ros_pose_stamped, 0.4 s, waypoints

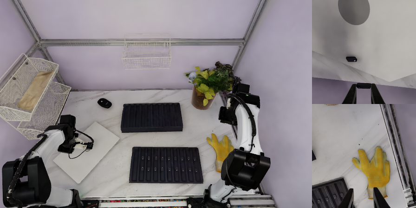R 331 -410 212, 28 -9 -96, -30 -95 0, 27. L 276 393 72, 15 35 -92, -99 10 -12, 17. Camera -121 -55 905, 63 -2 -77, -2 -100 0
right_pose: {position: {x: 0.3312, y: -0.4102, z: 0.2125}, orientation: {x: 0.977, y: -0.152, z: 0.145, w: 0.023}}
right_gripper: {position: 0.0268}
left_pose: {position: {x: 0.2758, y: 0.3929, z: 0.0719}, orientation: {x: -0.665, y: 0.721, z: 0.078, w: 0.179}}
left_gripper: {position: 0.0166}

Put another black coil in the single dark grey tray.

right_pose: {position: {x: 0.3312, y: -0.4100, z: 0.2126}, orientation: {x: 0.977, y: -0.152, z: 0.145, w: 0.024}}
right_gripper: {position: 0.0267}
left_pose: {position: {x: 0.2370, y: 0.2724, z: 0.0807}, orientation: {x: -0.686, y: 0.715, z: 0.051, w: 0.128}}
left_gripper: {position: 0.0013}
